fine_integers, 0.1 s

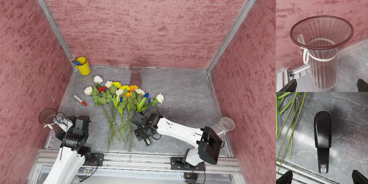R 145 -47 102, 13 9 -99, 47 -88 -2, 92. L 149 433 167, 42 84 -33, 89 -45 -2, 92. Camera -131 -8 988, 54 2 -84, 5 -100 1
14539,-4743,10181,-29916,-7369,-2201,9240,14933,43334,16664,-18469,-11208,-12906,9240

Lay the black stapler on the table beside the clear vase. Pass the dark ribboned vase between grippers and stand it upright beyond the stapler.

14218,-5212,10370,-30189,-7457,-1918,9240,14459,43661,17551,-18052,-11324,-13008,9240
